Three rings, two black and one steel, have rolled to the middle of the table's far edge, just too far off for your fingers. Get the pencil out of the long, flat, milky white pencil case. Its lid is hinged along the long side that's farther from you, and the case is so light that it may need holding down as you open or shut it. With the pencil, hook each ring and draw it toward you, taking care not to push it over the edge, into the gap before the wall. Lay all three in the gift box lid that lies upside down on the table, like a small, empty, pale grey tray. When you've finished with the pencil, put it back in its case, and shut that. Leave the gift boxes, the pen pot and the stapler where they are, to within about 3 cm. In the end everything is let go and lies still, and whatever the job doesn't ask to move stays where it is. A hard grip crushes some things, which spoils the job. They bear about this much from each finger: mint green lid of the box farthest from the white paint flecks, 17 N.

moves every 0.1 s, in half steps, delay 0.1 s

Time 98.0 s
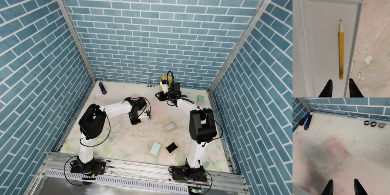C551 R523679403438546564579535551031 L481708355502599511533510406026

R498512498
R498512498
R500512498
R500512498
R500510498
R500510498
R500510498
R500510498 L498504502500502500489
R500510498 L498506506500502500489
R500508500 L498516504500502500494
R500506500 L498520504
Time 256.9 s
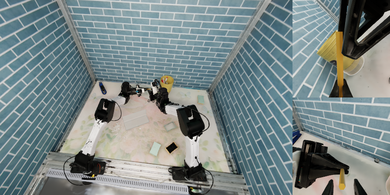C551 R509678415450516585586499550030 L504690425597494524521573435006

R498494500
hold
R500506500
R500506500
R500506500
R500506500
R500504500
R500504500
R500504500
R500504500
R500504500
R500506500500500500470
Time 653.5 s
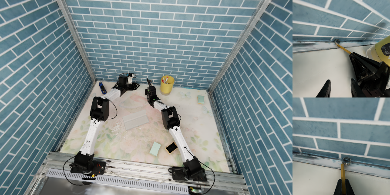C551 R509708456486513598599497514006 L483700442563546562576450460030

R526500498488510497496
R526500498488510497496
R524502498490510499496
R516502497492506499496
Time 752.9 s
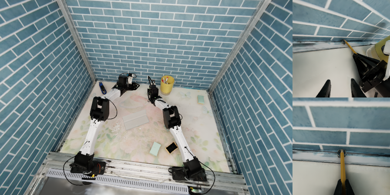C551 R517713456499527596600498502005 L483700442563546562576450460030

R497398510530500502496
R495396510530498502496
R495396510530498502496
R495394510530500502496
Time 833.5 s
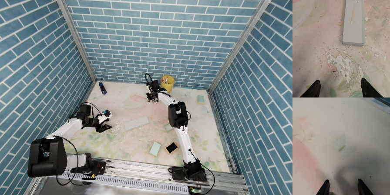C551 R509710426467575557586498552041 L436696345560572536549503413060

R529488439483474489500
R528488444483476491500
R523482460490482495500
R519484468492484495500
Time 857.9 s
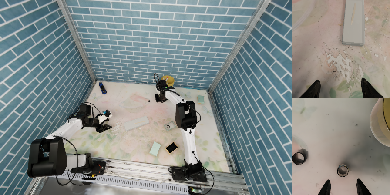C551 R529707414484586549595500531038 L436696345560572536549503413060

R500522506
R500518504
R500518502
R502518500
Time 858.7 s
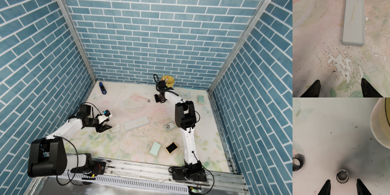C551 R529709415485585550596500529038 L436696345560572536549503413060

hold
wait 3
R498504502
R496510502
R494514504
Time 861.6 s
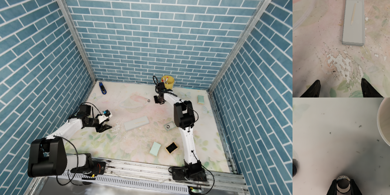C551 R528714416486585551596499528020 L436696345560572536549503413060

R502504496
R502490496
R504476496
R502458496
R500440498
R498424504
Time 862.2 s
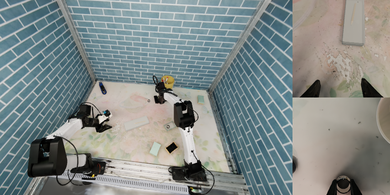C551 R528713415487587548596499528020 L436696345560572536549503413060

R496416504
R496412502
R498408502
R496422502506498504490
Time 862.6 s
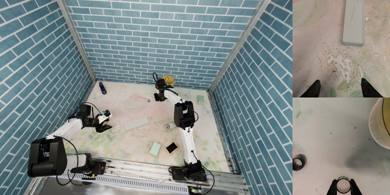C551 R528706415487587547596499528020 L436696345560572536549503413060

R496438502506498504490
R498456498
R498460500506498504490
R496456506508498503490
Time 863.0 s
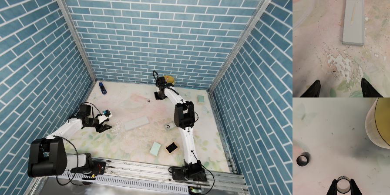C551 R529703415488588546596499528020 L436696345560572536549503413060

R495456508510498503490
R495456508510498503490
R495460508508498503490
R495460506508500503490
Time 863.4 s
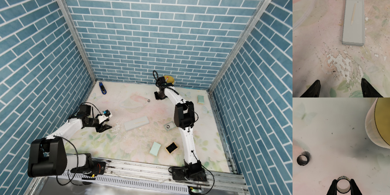C551 R529703415488588546596499528020 L436696345560572536549503413060

R496464506508500503490
R498478502
R498494500
R500510500
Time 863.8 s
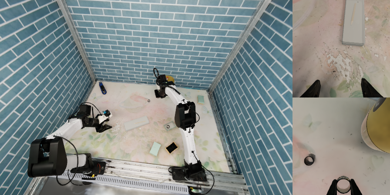C551 R528696416487585550596499528020 L436696345560572536549503413060

R500518500
R500518500
R500518500
R500516498
R500516498
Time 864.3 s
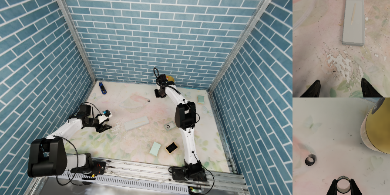C551 R528695416486585551596499528020 L436696345560572536549503413060

R500516498
R500512498
R500512498
R510502473496496498490
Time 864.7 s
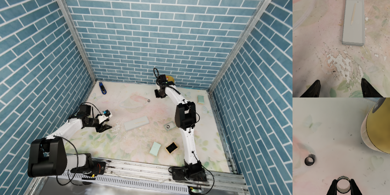C551 R528696416487585551596499528020 L436696345560572536549503413060

R518488450494494498490
R526470430494492498490
R529428433502492500490
R533416435508492501490
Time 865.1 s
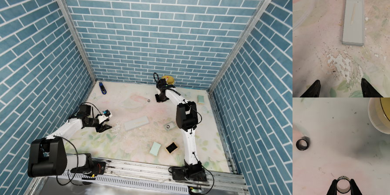C551 R530703408488590542596499530020 L436696345560572536549503413060

R535428433508490501490
R530456449504492502490
R532476449502494500490
R534488445500492500490
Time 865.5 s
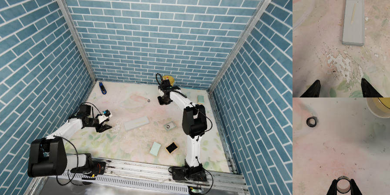C551 R533695396486590542594499534020 L436696345560572536549503413060

R533488439500492500490
R535478439502492500490
R535476441504492502490
R532478445504492502490
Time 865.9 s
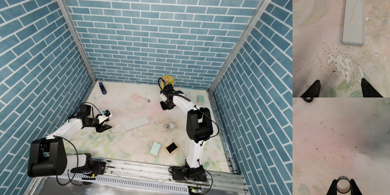C551 R538697384485592537593499538020 L436696345560572536549503413060

R533484441502492500490
R533488437502492500490
R531490441502492500490
R533488437500492500490
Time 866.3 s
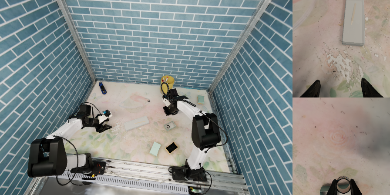C551 R542698373485593535591500541020 L436696345560572536549503413060

R533488439502492500490
R531492439500492500490
R526498446500492500490
R521502458500492502490
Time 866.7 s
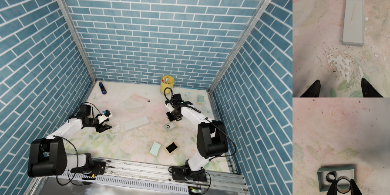C551 R547699363484593533590500544020 L436696345560572536549503413060

R517508464500494502490
R514502475
R509502489
R506500498
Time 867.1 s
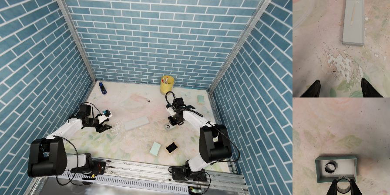C551 R549702357484594530589500546020 L436696345560572536549503413060

R506504502
R506506502
R506506502
R506508500
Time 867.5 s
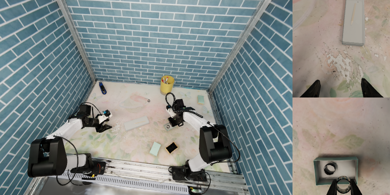C551 R549704356483594531588500547020 L436696345560572536549503413060

R506508500
R506504500
R506500502
R506498500
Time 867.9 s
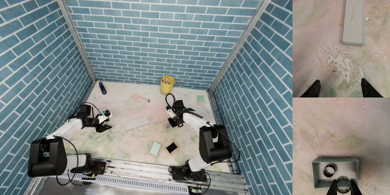C551 R549706356483593532588500547020 L436696345560572536549503413060

R508500497
R508500497
R508500495
R506500496
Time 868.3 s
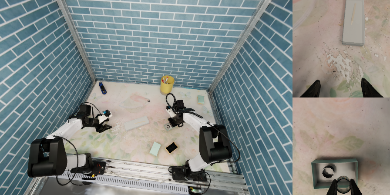C551 R550706357483593533588500547020 L436696345560572536549503413060

R502500496
R500500496
hold
R502500496
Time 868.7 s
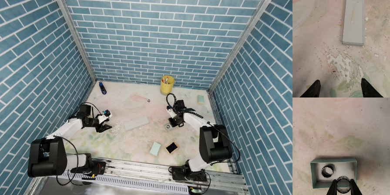C551 R550706357482593533588500547020 L436696345560572536549503413060

R502500496
hold
hold
hold
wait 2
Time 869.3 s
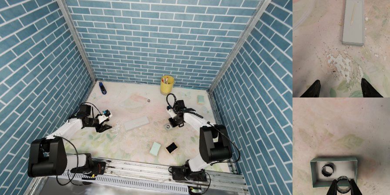C551 R550706356482593532588501547020 L436696345560572536549503413060

hold
R502514504
R505532508
R505540508
R501542510
R495530516
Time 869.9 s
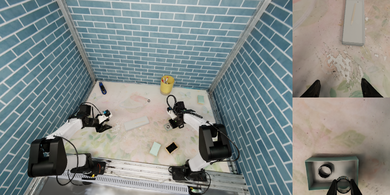C551 R551710355483594530589501546020 L436696345560572536549503413060

R492516525
R492512527
R494512521
R493508519
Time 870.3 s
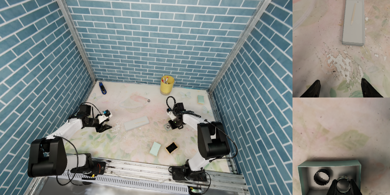C551 R551713356483594530589501546020 L436696345560572536549503413060

R493506517
R495506512502500500514
R495506510502500500510
R495506510502500500508
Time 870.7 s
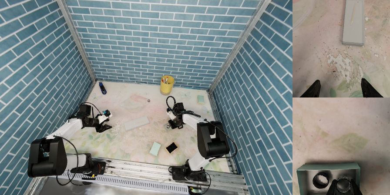C551 R551713356483593531589501546026 L436696345560572536549503413060

R495506510
R499504510
R499500508
R498498506
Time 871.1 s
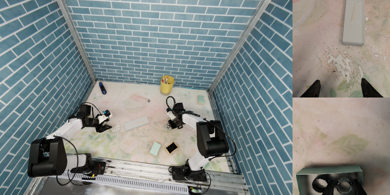C551 R551714357483593531589501546029 L436696345560572536549503413060

R498450506
R500404504
R489382517504502500500
R480382522506502502500
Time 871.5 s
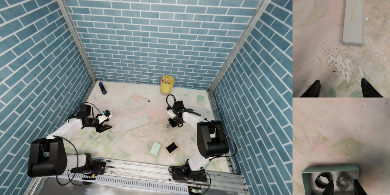C551 R550708360483593533589500546029 L436696345560572536549503413060

R466432527
R456478532494504500500
R453506540494504500500
R454518548496506500504
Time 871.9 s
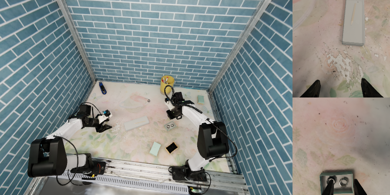C551 R545695367481590538588499547029 L436696345560572536549503413060

R453508558500506500500
R451498566504506502500
R448494574508506501500
R448498572508506501500
